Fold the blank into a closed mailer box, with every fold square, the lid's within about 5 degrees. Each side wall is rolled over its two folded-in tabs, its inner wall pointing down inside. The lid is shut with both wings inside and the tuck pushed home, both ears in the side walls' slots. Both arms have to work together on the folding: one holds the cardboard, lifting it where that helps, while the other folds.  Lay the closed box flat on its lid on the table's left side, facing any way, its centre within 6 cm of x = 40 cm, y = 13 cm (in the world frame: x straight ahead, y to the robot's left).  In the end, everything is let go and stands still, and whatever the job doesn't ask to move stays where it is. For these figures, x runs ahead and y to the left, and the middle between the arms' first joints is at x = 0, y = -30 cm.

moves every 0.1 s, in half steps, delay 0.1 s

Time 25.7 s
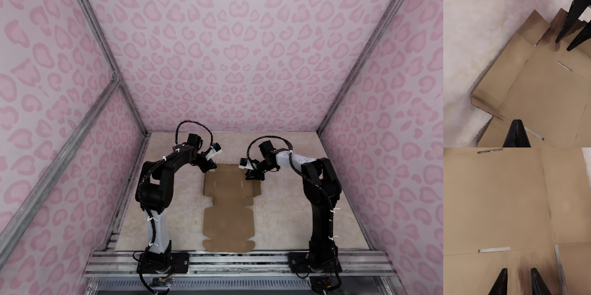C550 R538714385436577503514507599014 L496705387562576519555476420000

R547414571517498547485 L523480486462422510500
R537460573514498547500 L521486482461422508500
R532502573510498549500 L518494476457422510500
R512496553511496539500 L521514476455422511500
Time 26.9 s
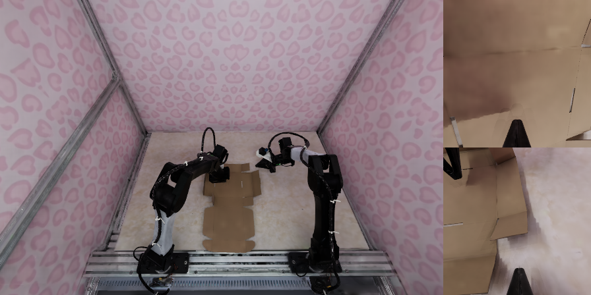C550 R549714400417555510515505599000 L508720377534593515594466494000

R499482502 L503534521504496501500
L503524518504496501500
R501512496 L501520514
R501512496 L499522513
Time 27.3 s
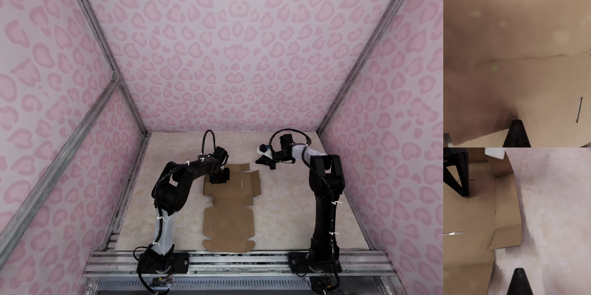C550 R549709401416553511514501599000 L509722378535592517594466495000

R501512496 L496522510
R503512497 L498520509
R503512497 L498518506
R503512497 L497516503
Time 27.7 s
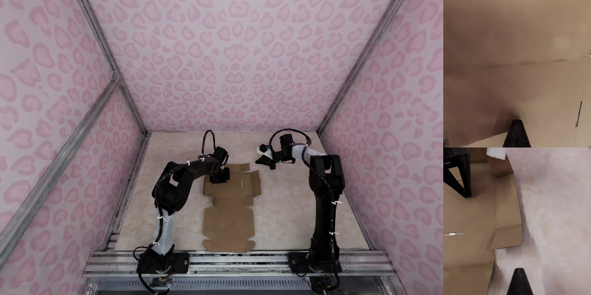C550 R549709401416553511514502599000 L509723379535592518594465495000

R503512497 L497516503
R503512497 L496516502
R503510497 L496516502
R501508498 L496516502
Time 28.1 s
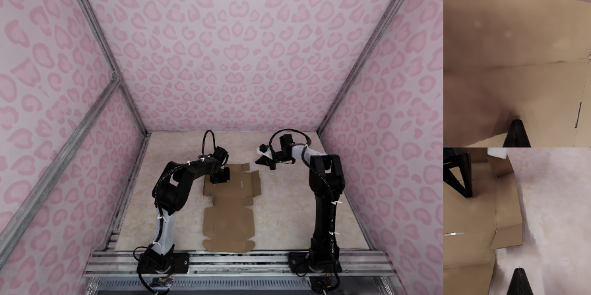C550 R549709401416553511514502599000 L509723379535592518594465496000

R501508498 L496516502
R503506500 L494516500
R503506500 L494516500
R500504500 L496516502
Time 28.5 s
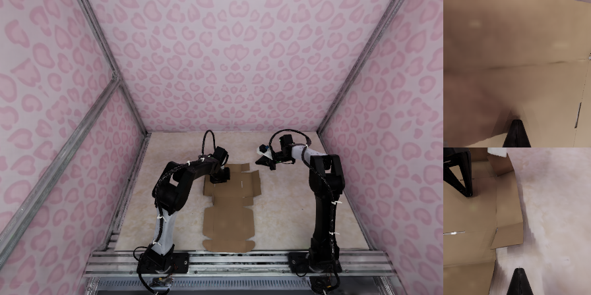C550 R549710401416553511515502599000 L509723379535592518594465496000

R500504500 L494516500
L494516500
L496516499
L496516499
R490534494499496502500 L496516499
R481564488499494502500 L494516500
R467564489 L494516500
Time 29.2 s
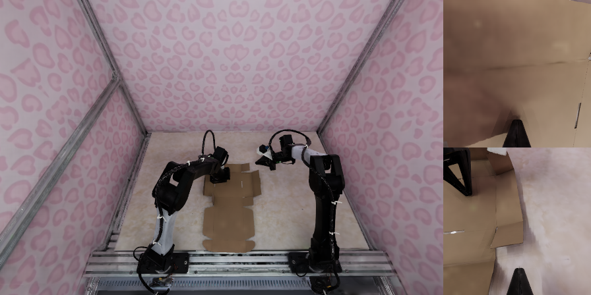C550 R549712400416554511514503599000 L509723379535592518594465496000

R457544494 L494516500
R452512506506498502500 L496516499
R453496514509500502500 L496516499
R461484511507502501500 L494516500
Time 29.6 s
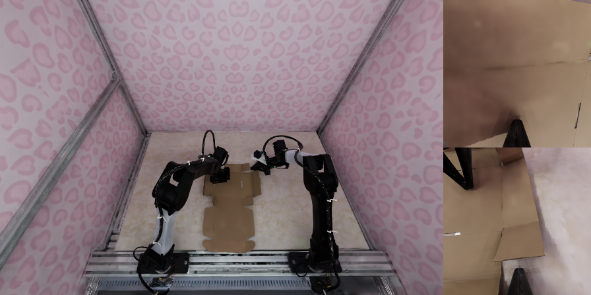C550 R541719398416554507511505599000 L509723379535592518594465496000

R469472508 L494516500
R472462505 L494516500
R471450506506502500500 L496516499
R463444505507502501500 L494516500
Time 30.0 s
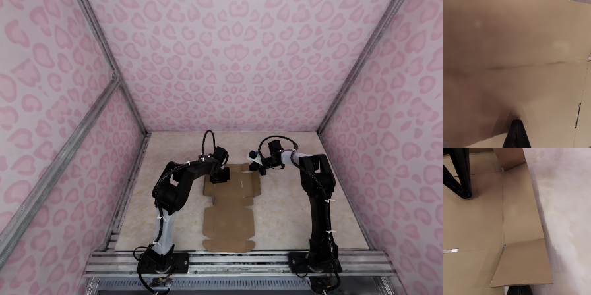C550 R537719397417555507512506599000 L509723379535592518594465496000

R454440504509500502500 L494516500
R462446504507500504500 L494516500
R476454503507500504500 L496516499
R506434508504524493514 L496516499
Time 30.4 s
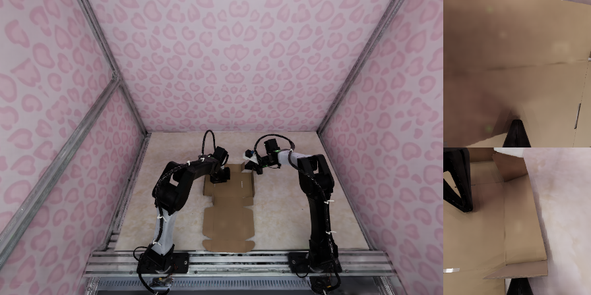C550 R532717397417555507512505599000 L509723379535592518594465495000

R530410511502546483509 L496516499
R530402511493562478510 L494516498
R518408516489570479500 L493516496498500506500
R504440520480576480506 L491516498498500506500
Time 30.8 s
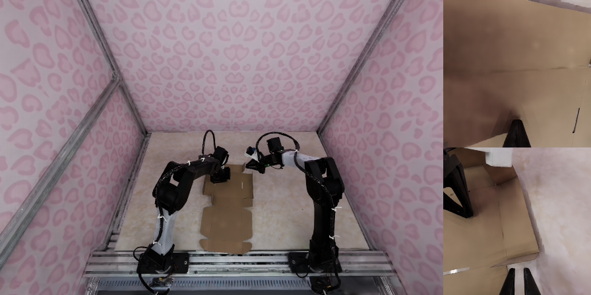C550 R535707396427564523535507593012 L510723380536592519593465495000

R502470515472580483505 L490516496498500506500
R505478512468584485507 L491516495498500506500
R509476511468586485505 L491516495498500506500
R509466511468586485506 L491516495498500506500
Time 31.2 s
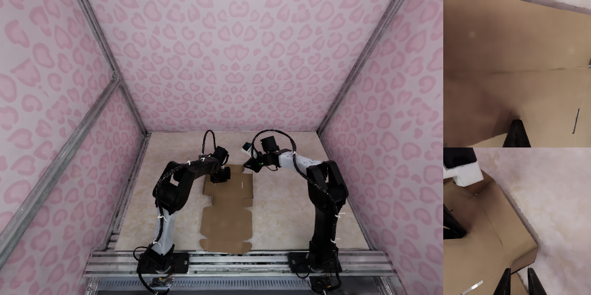C550 R533708395445577532566517573019 L510723380536591519593465495000

R507454514471586485500 L491516495498500506500
R504446520475588486507 L491516495498500506500
R505456515472588486505 L491516495498500506500
R510476506468588485507 L491516495498500506500
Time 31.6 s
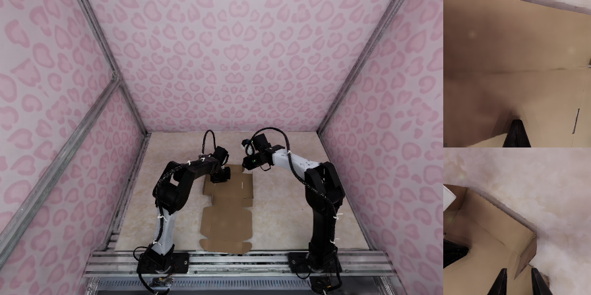C550 R532704396462585536587520544026 L510723380536591519593465495000

R513492498462586483505 L491516495498500506500
R518504495471564485500 L491514495498500506500
R521502494484542488500 L490516494498500506500
R522498496494524492500 L490516494498500506500
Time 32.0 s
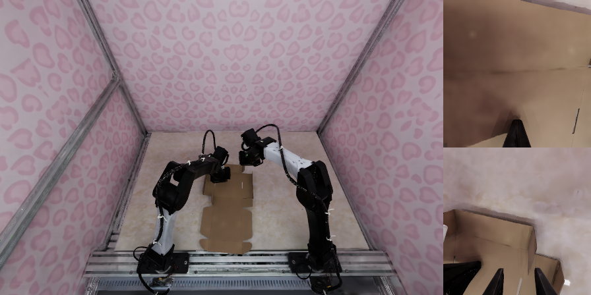C550 R532703395481593530598518506031 L510723380536591519593465495000

R515492508501514496500 L491516495498500506500
R507488514505508497500 L491516495498500506500
R504486517507504498500 L491516495498500506500
R501486517507502498500 L491516495498500506500
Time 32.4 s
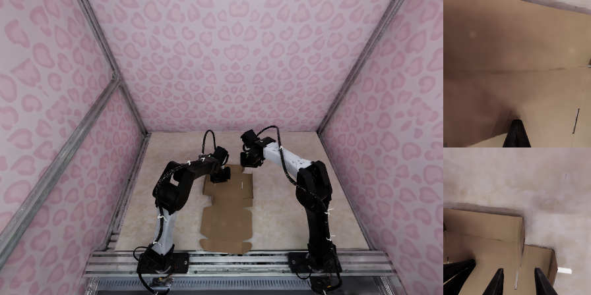C550 R534703394485595529599516500031 L510723380536591519593465495000

R500488516 L490516494498500506500
R501496508 L490516494498500506500
R500502503 L491516495498500506500
R500504500 L491516495498500506500
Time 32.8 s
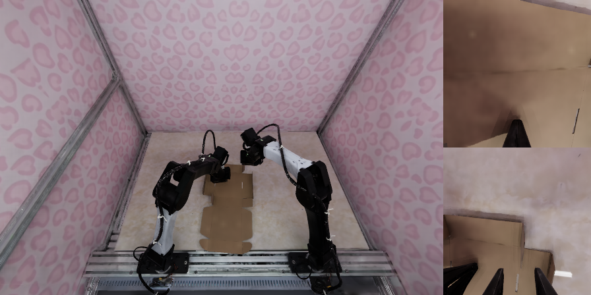C550 R533701396485594531599516500031 L510723380536591519593465495000

L490516494498500506500
L490516494498500506500
L491516495498500506500
L491516495498500506500
R501510498491502498500 L490516494498500506500
R501518498484504497500 L491516495498500506500
